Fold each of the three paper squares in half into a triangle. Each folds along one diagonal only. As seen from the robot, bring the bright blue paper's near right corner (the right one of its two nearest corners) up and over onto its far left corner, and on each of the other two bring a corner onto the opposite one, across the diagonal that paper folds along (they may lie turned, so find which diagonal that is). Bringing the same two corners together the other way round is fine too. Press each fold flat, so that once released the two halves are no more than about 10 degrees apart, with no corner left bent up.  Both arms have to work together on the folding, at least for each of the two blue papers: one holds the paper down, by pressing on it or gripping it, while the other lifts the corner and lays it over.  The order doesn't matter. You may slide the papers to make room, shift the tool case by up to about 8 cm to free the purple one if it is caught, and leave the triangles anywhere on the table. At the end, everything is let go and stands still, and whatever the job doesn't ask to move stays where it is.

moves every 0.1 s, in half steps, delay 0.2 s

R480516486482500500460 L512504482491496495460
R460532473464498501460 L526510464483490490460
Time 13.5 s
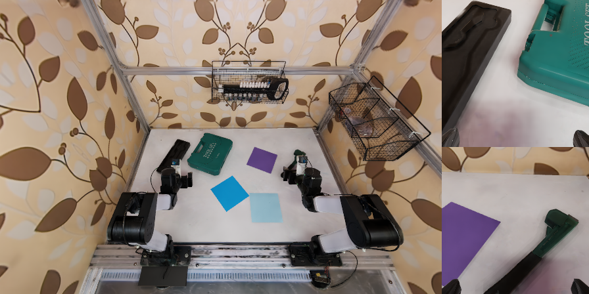C550 R588698376501542591600497500083 L446706374509555583600493493083

R415526469452492500460 L555502442478488485460
R385510470448488501469 L575496428475486481460
R367506473446484501478 L585498421475486477460
R369514467444486501493 L584506419473482477477
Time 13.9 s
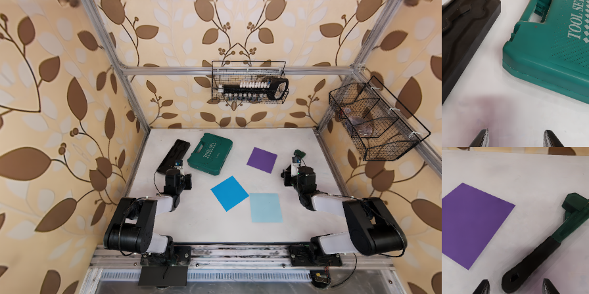C550 R575700374494556583600499508029 L456704368514558580599487493024

R374530462441486500500 L583516421473482477495
R372546460437486496500 L583516427475482477500
R374554460439484496500 L584514435479482475500
R370552462441484498500 L589510442481482474500
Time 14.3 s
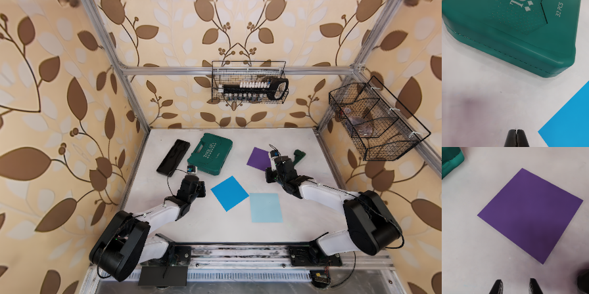C550 R547700372482575563597505523023 L476706353523567571596473495000

R383548467449484498500 L583510453485484476500
R395544469456486500500 L573516458486486482500
R422536474464490499500 L552516469488486487500
R437530480472492500500 L542512480493488491500
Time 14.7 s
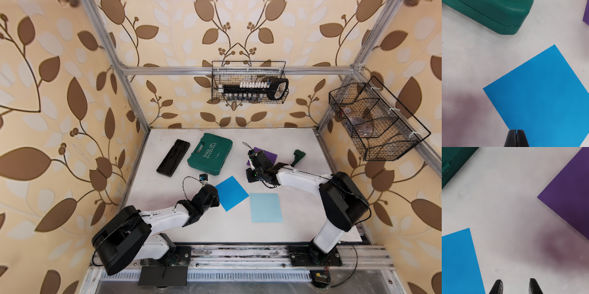C550 R529705370476586545595510530023 L490709343529571564593464497000

R460522485480494499500 L525504491497490494500
R474516489488496498500 L514500498499492496500
R487510490492498497500 L505494505502494498500
R491506491494498497500 L503492510504494498500
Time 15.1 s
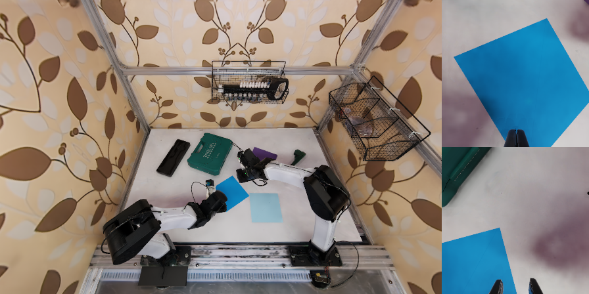C550 R521709369474590535594514532023 L496712339530573561592461501000

R493504493 L503492510504496499500
R493504495 L503492510
R493504495 L503490510
R493504495 L503490510504496499500
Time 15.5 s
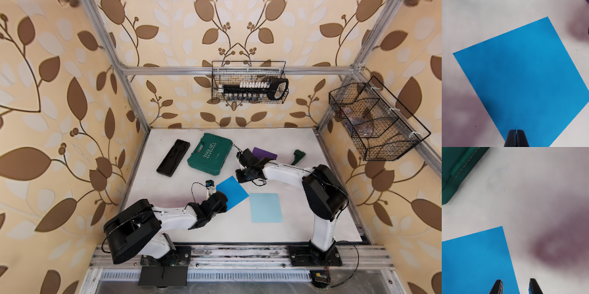C550 R521709369474590535594514532023 L496712339530573561592461501000

R495504495 L503490510
R497504494 L501494506
hold
hold
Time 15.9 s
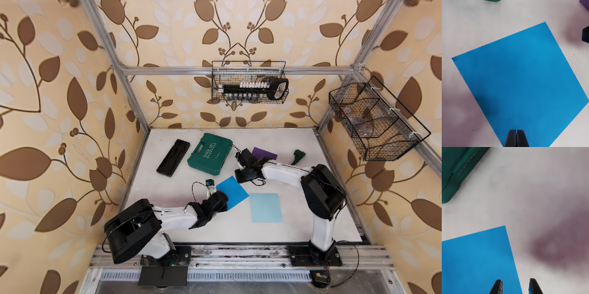C550 R520710368475591533593514533023 L496711340529572563592461502000

hold
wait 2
R488518504502500504500 L513510510503502496500
R479536507505502505500 L527520521505504491500
R480546505504500503500 L522528517505504493500
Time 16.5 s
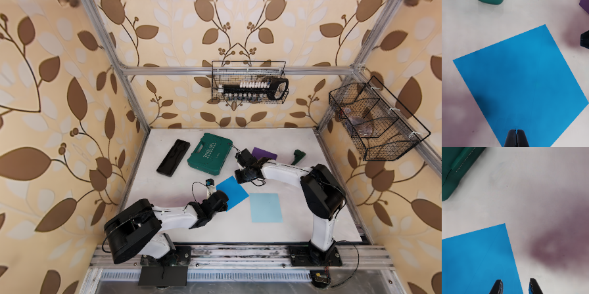C550 R520710368475591533594514533023 L496711340529572563592461502000

R492548499 L513526510503504494500
R503542496 L508520503503504496500
R508534497500502500500 L500528498
R508528497 L491532491498504502500
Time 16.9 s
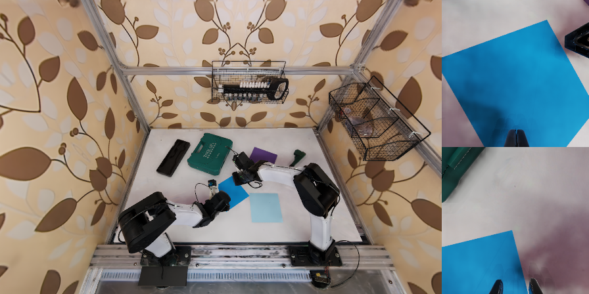C550 R517717368474591533593515533023 L499716343531570564591459502000

R509524495500502498500 L487530490497504504500
R511520494 L491518491
R509516495 L491516491
R510514497 L489516491497504504500
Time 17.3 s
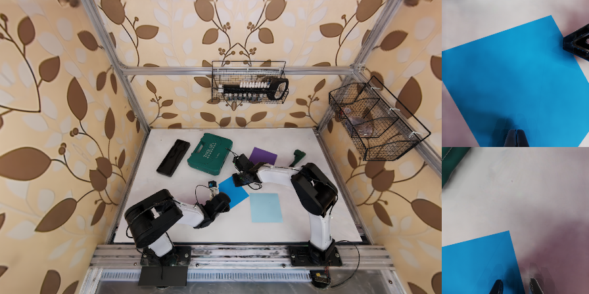C550 R517718368474591533593515533023 L499718343530571564591459502000

R509514495 L489516489497504504500
R509514495 L489516489497504504500
R509514495 L489516489497504504500
R510512497 L489516491495502505500
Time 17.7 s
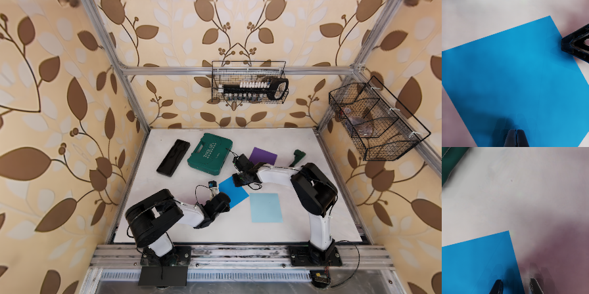C550 R517719368474591533593515533023 L499718343531570564591459501000

R510510497 L489516491495502505500
R509510495 L489514491495502505500
R511510493 L489514491495502505500
R511510493495500495500 L491514491495500507500
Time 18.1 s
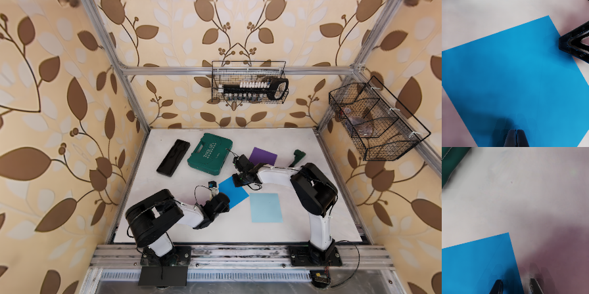C550 R517719369473590535593515533022 L499719343532569564591458500000

R511510491495500495500 L491514491495500507500
R511510491495500495500 L489514491495500507500
R493504479492496501500 L489514491495500507500
R476498467491494505500 L489514491495500507500
R471496465489492507500 L491514491495500507500
R471496465489492507500 L491514491495500507500
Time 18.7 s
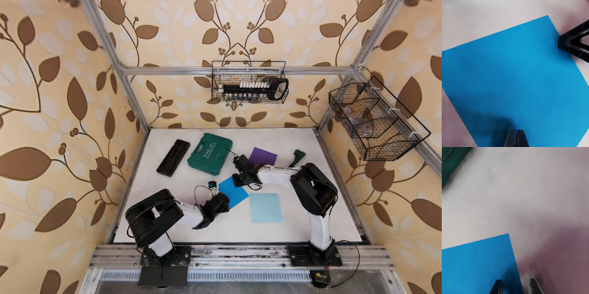C550 R516719368473590535593515533022 L499719343532569564591458499000

R478498471489492507500 L489514491495500507500
R480498470489494506500 L489514491495500507500
R482492470489494506500 L491514491495500507500
R482488468489494506500 L491514491495500507500
R480478470489494506500 L491514491495500507500
R478470471489494506500 L489514491495500507500
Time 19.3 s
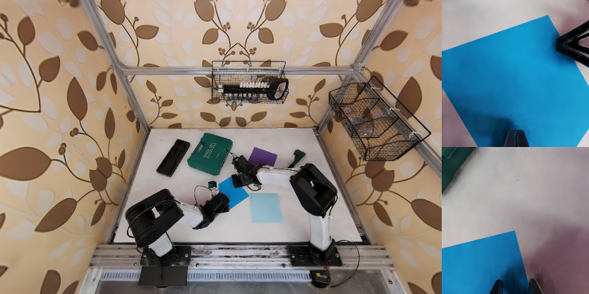C550 R516719368473590535593515533022 L499719343532569564591458499000

R474462471489492506500 L489514491495500507500
R470452474491492505500 L491514491495500507500
R459444477493492511500 L489514491495500507500
R447438483496490515500 L489514491495500507500
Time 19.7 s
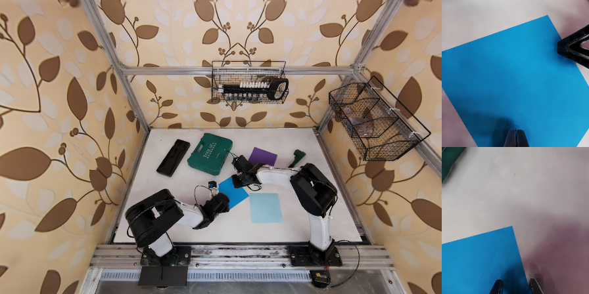C550 R517719366476592532594514532022 L499719343532569564591458499000

R453430496497490523500 L491514491495500507500
R464422517500492528500 L489514491495500507500
R495416543503496540500 L489514491495500507500
R520408560504498550500 L489514491495500505500
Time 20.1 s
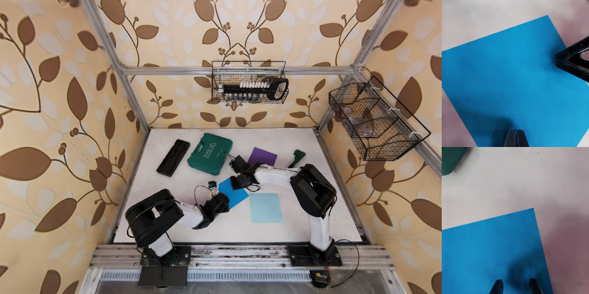C550 R513718362473593524592518534022 L499719343532569564591458499000

R533410550505500558500 L489514491495500507500
R530418528506498562500 L489514491495498505500
R506434501506494562500 L491514491495500507500
R487442494506490564500 L491514491495500505500
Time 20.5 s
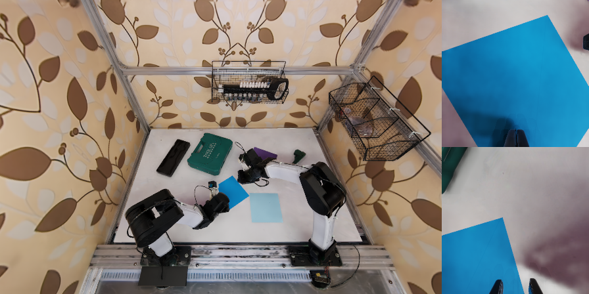C550 R524714367459588522590536526022 L499719343533569564591458499000

R485450492508492561500 L491512493495500505500
R491454491510494559500 L491512493495498505500
R489456495509500553500 L491512493495498505500
R480456499510502549500 L491512493495498505500
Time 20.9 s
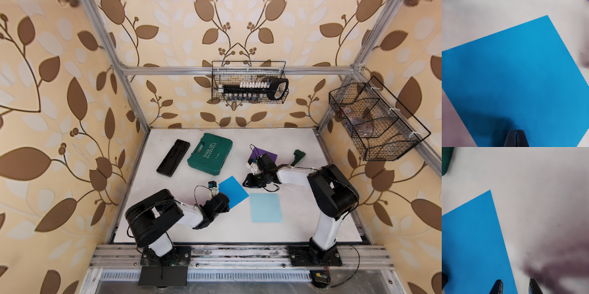C550 R528718359439578516579558522022 L499719343533569564591458499000

R461466497505502536500 L491512493495500505500
R451476494501504526500 L491512493495500505500
R435470496498502514500 L491512493495498505500
R424460502499500508500 L491512493497498504500
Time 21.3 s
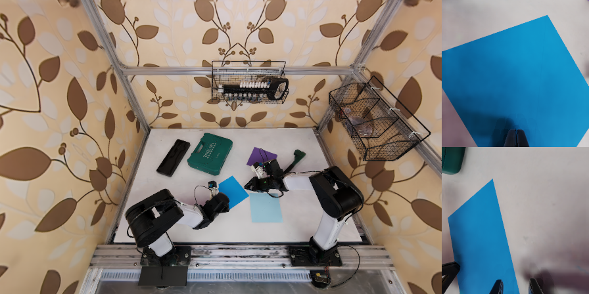C550 R527717357430569518572567518022 L499719343533569564591458499000

R412448519503502506500 L491512493497498504500
R384436523505496509500 L493512493495500505500
R354432523508490517500 L493512493495500505500
R351438521510490517500 L493512493495500505500
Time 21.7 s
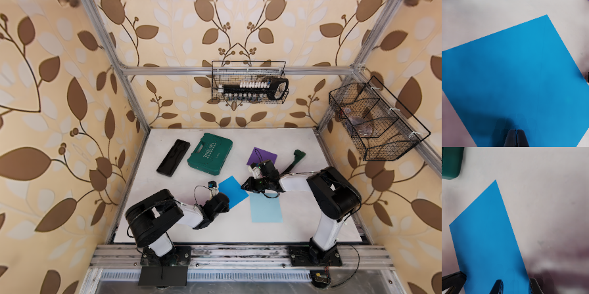C550 R516715358432571517573566515022 L499719343532569564591458499000

R386454527510498515500 L487500492493498507500
R405464528512500513500 L480488488491496509500
R424476524512500513500 L457486467491496511500
R435482525514498514500 L439486449491496511500
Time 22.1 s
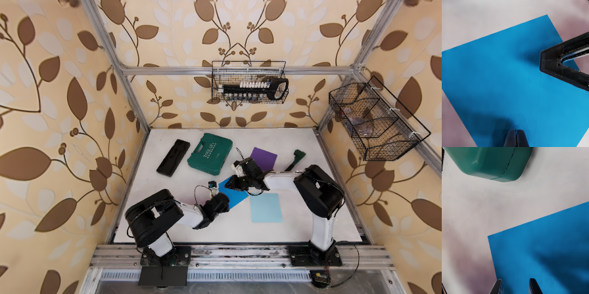C550 R500713357430570514571568518022 L498718342531571563592460500000

R451488525514498516500 L434476444497498504500
R459490525516498516500 L445458451
R468500518512498513500 L479444475509498489500
R479514511507498507500 L510432497516498480500
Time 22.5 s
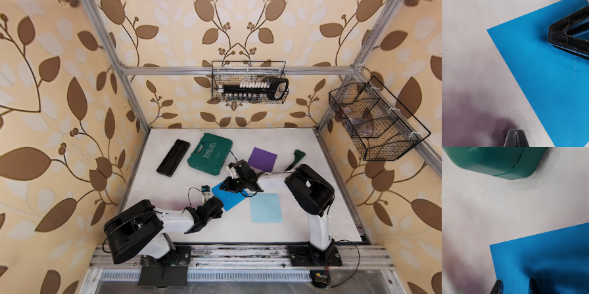C550 R495716358428567515569570520022 L484718331524578557595469503000

R485514506 L526440515516498480500
R488514504 L527450521516496482500
R492514503 L527454523516496482500
R492514501 L531452524516496480500
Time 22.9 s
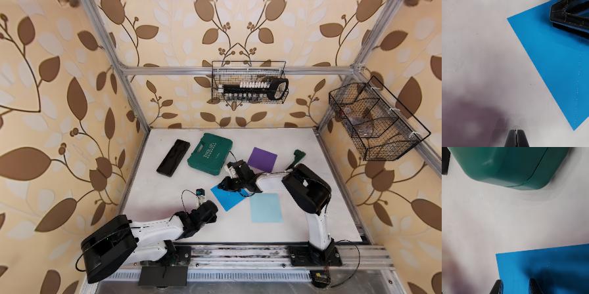C550 R493716359426565516567571521022 L483716328525579557595469502000

R494514501 L534452526518496480500
R494514501 L534450528518496480500
R494514501 L534452528518496480500
R494514501 L530458526516496482500
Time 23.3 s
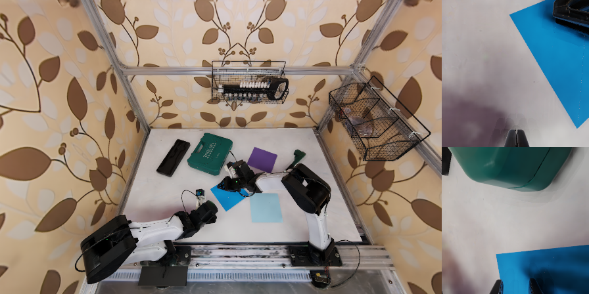C550 R493716359426565516567571521022 L483715328526578558594467502000

R494514501 L525466521512498486500
R494514501 L518476514509498491500
R494514501 L509486507503500496500
R494514501 L502496502
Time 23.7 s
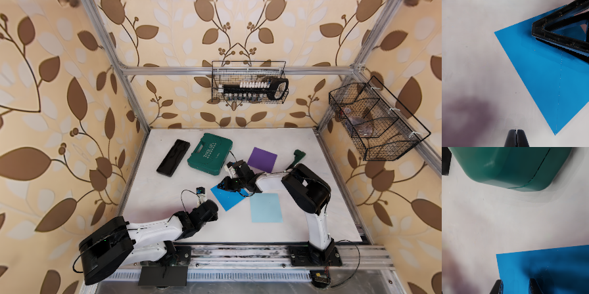C550 R493716359426565516567571521022 L486711331529572562592461501000

R494514501
R494514501
R494514501
R494514501
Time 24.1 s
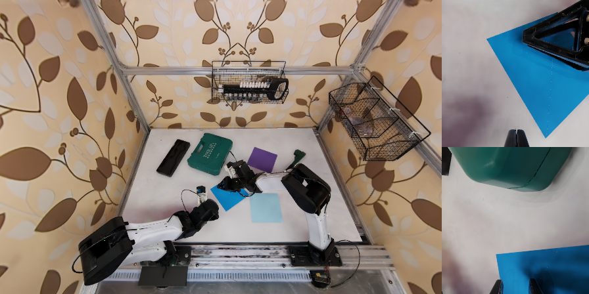C550 R493716359425565516567571521022 L487710331530571563592460501000

R494514501
R494514501 L500504498
R494514501
R494514501 L500504498
R494514501 L500502498
R494514501 L500504498
R494514501
R494514501
R494514501
R499502496499498496500
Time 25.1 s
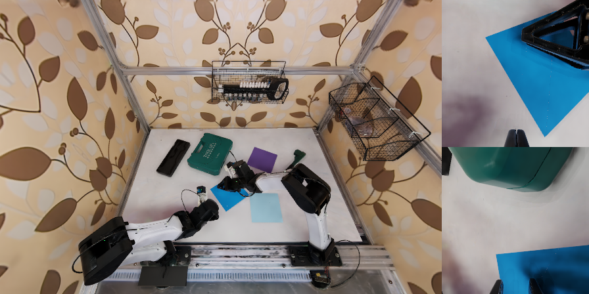C550 R493716359425565516567571522022 L487710331531572562592460501000

R505488493497498492500
R508462503499498496500
R508434513502500500500
R527442507502492486500 L504498503
R539452503505482475500 L509494509
R554450515511472462500 L516492516
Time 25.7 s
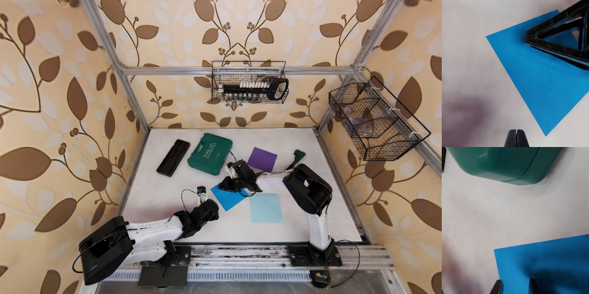C550 R495716357429570513571568519022 L487711331531572562592461500000

R565446522514466456500 L521490521502498498500
R571442531518462453500 L523492525
R571444533518460453500 L526492527
R571458531516460452500 L528492531505500493500
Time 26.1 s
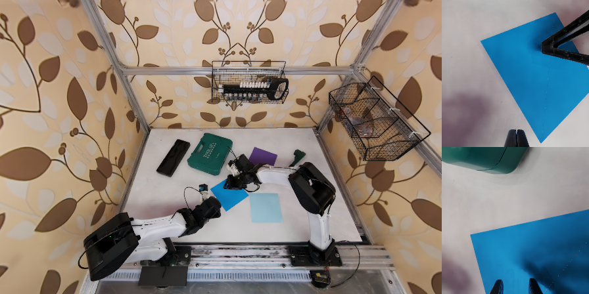C550 R504714359445584506581551529022 L489710334529573562593462501000

R571472531514462450500 L530494530505500493500
R566492528510466454500 L530496526505500493500
R560498525509470459500 L527494525503500494500
R545494524508476469500 L523494521503500494500
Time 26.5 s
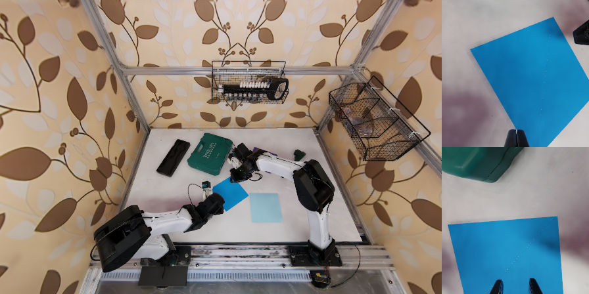C550 R513710364466594505584529546022 L492711338528574562593463502000

R530486526509482479500 L518496518503500496500
R513482525509488491500 L513498510
R505480526508492497500 L509498507
R499478524506494501500 L507494505
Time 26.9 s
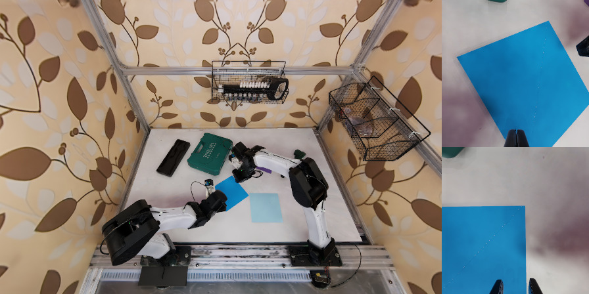C550 R519713365480598503583516554022 L495712340528573562593462502000

R495476525506496503500 L507494505
R493474521507498505500 L507496505
R493474521507498507500 L507496505
R491474521507498507500 L504496503
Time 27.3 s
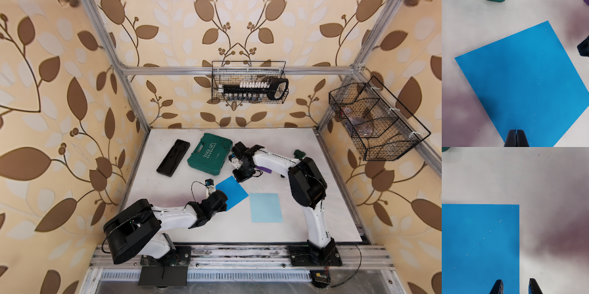C550 R520713366482598502582514555022 L495711340529573562592462502000

R491474521507498507500 L502498502
R492476519507498507500
R493484511505500505500
R497490504
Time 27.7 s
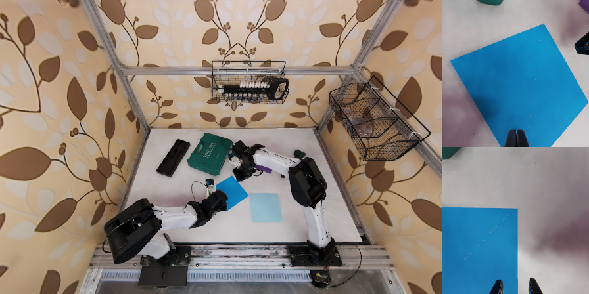C550 R519711368481598505582514556022 L496711341530572563592460501000

R496492502 L498502498
R496492501 L498502498
R496492501 L498502498
R496492501 L498502498
R496492501 L498502498
R496492501 L498502498
R496492501 L498502498
R498492500 L498502498
R498492502 L498502498
R498492502 L498502498
R498494502 L498502498
L498502498
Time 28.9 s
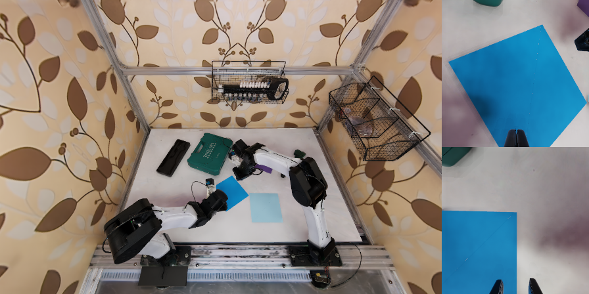C550 R519711368480598505582514556022 L496711341530572563592460501000

L498502498
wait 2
R492520503502500502500 L509510509501500496500
R486540504504500503500 L523518519505500493500
R490550499 L520528518505500493500
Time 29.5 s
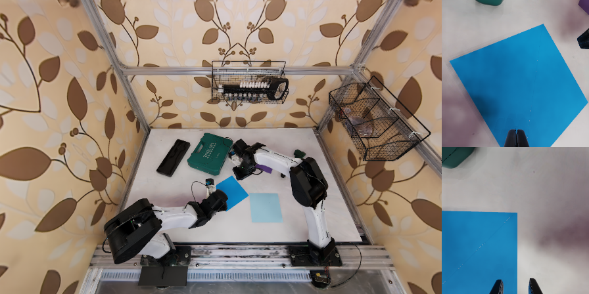C550 R519710368479598506582514556022 L496711341530572563592461501000

R501560490498500496500 L514528512505500493500
R504556487495500495500 L509520509505500493500
R504556487493500495500 L507518507503500496500
R508558483491500493500 L504518503
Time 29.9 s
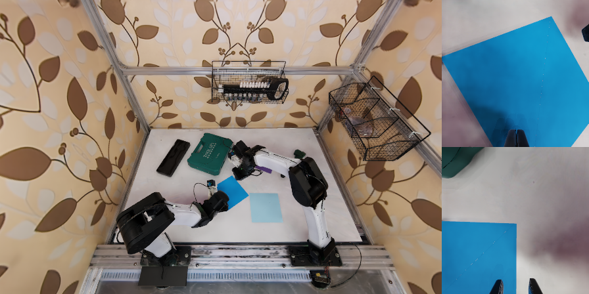C550 R517713370476597509581514556022 L497717342529572562592461502000

R511560478489500491500 L500516500502500500500
R511556478489500491500 L498514498
R511556478489500491500 L498512498
R511554478489500491500 L496512497
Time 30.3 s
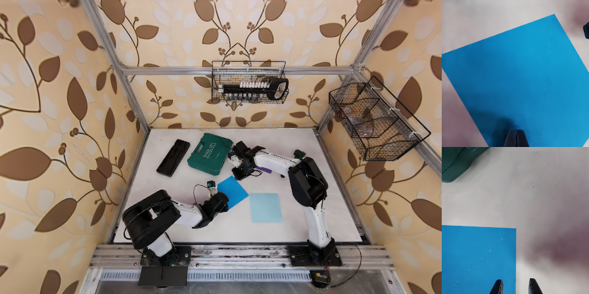C550 R517714370476597510581514556022 L497719343530571563591460502000

R511552478489500491500 L496512497
R511552478489500491500 L496512497
R511550478489500491500 L496512497
R510546481489500491500 L496512497
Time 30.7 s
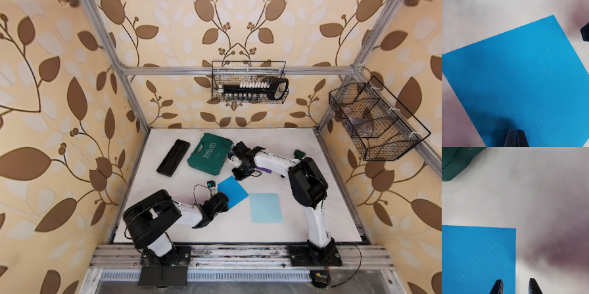C550 R518716370477597509582514556022 L498719343530571564591459502000

R506530487493500495500 L495512495
R501510494 L495512495
R501510494 L495512495
R501510494 L495512495
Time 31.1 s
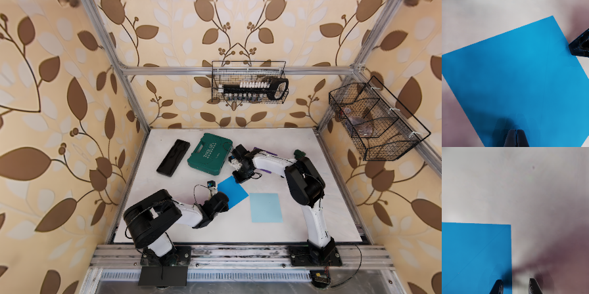C550 R519719368479597506582514555022 L498719343530571564591459502000

R501510494 L493512495
R481502478494496503500 L493514495
R459496465491492507500 L493514495
R457496463491492509500 L493514493
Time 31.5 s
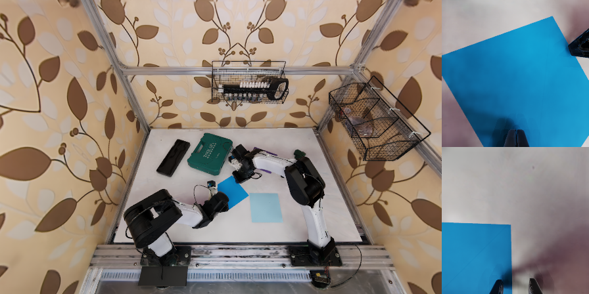C550 R519719368479597506582514555022 L498719343531570564591459501000

R461496467491492509500 L493514493
R479498479493496507500 L493514493497502504500
R481498478491496507500 L493514493497502504500
R483492476491496505500 L493514493497502504500
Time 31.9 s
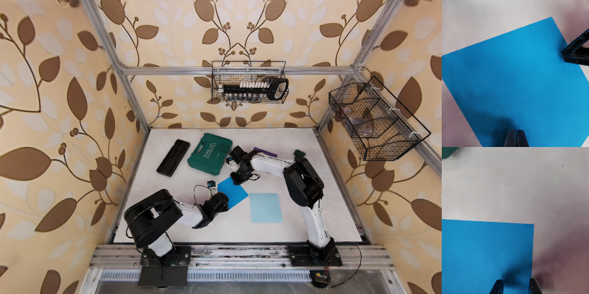C550 R515719366477597505581516557022 L498719343531570564591459501000

R483486474489496506500 L493514493495502505500
R481478474489496506500 L493514493495502505500
R477468477491496505500 L493514493495500505500
R475460477491496505500 L493514493495500505500
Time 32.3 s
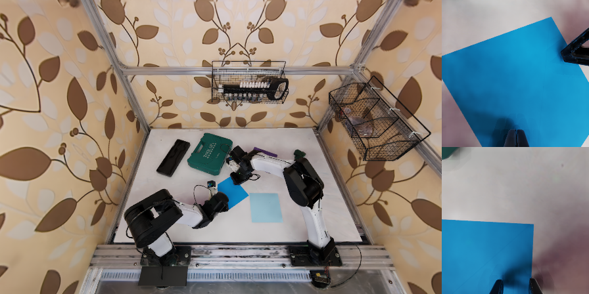C550 R515719366477597505581516556022 L498719343531570564591459501000

R471456478491496505500 L493514493495500505500
R463454479493494509500 L493514493495500505500
R457456479493494511500 L493514493495500505500
R465456492494498519500 L493514493495500505500
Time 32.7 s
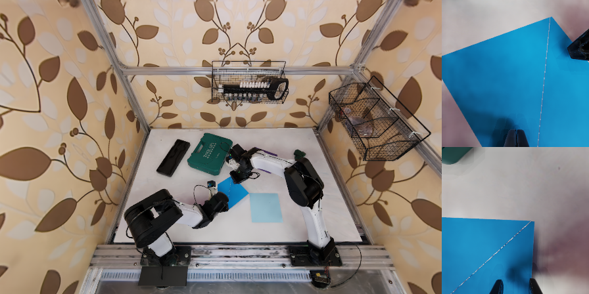C550 R515715366478598504582516555022 L498719343531570564591459501000

R470452504495500525500 L493514493495500505500
R493450523497506539500 L493514493495500505500
R512442543499512553500 L493514493495500505500
R525440535502520562500 L493514493495500505500
